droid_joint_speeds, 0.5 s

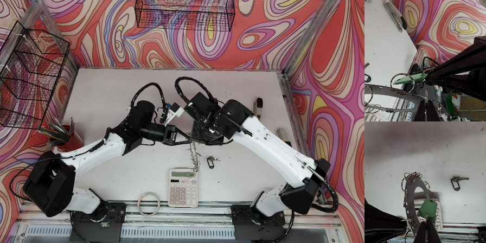R joints 51 88 94 -78 7 58, 216 -76 240, 26 16 -95, -14 -97 -20, 2. L joints -36 83 48 9 58 -45, 212 -30 224, -13 -97 -22, -41 -15 90, 2. Camera -123 -5 932, 50 0 -87, 1 -100 1

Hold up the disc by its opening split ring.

[-0.01, 0.00, 0.00, 0.00, -0.01, -0.01, 1.00, 0.00, 0.00, 0.00, 0.00, 0.00, 0.00, 1.00]
